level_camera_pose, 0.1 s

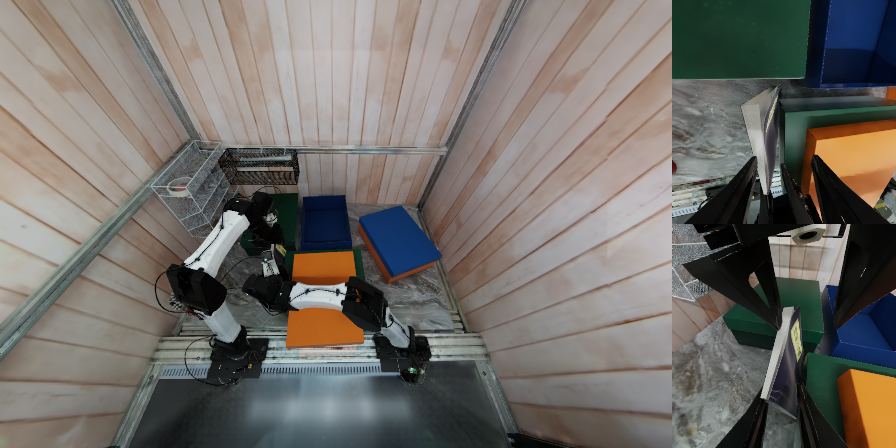R -243 711 381, -25 37 89, 96 -1 27, 31. L -240 666 449, 20 97 11, 98 -20 6, 54. Camera 874, 0 77 64, 100 0 0
R439678345475537589596499527031 L440667362520597511598480506054

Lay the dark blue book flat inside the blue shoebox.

R439678345475537589596499527030 L435666360519598509598480507054
